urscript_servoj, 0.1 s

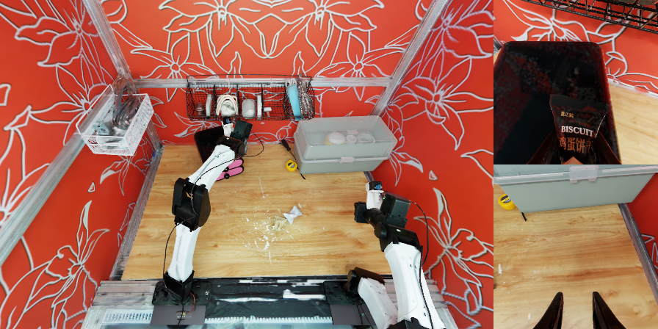R joints -18 45 35 -30 -9 -8, 265 -363 162, 76 -8 -64, -10 -99 1, 31. L joints -25 126 120 -41 -35 -32, 560 151 209, 75 28 -60, 36 -93 1, 32. Camera -122 69 874, 64 0 -77, 0 -100 -1
servoj([-0.3076, 0.7905, 0.6103, -0.5270, -0.1606, -0.1447]) # right
rq_move(170) # right
servoj([-0.4334, 2.1984, 2.1005, -0.7111, -0.6026, -0.5552]) # left
rq_move(165) # left

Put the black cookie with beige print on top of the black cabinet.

rq_move(172) # right
servoj([-0.4352, 2.1933, 2.0885, -0.7054, -0.6022, -0.5523]) # left
rq_move(167) # left
